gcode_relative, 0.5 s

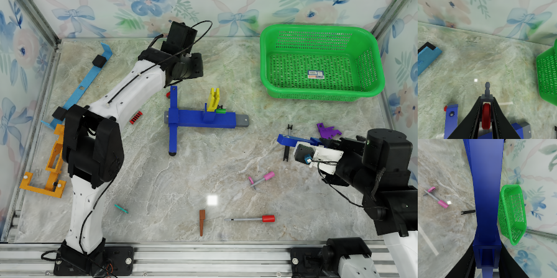R 247 -258 207, 69 24 -68, 72 -27 64, 30. L 545 60 118, 57 -21 -79, -4 -97 23, 17. Camera -2 0 844, 39 1 -92, 0 -100 -1

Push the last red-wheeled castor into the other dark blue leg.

T1 G91 G1 X5.7 Y16.9 Z22.4 A-1.3 B-7.8 C6.0 S0.0
T2 G91 G1 X-41.2 Y-7.0 Z39.5 A-7.3 B5.8 C0.4 S0.0
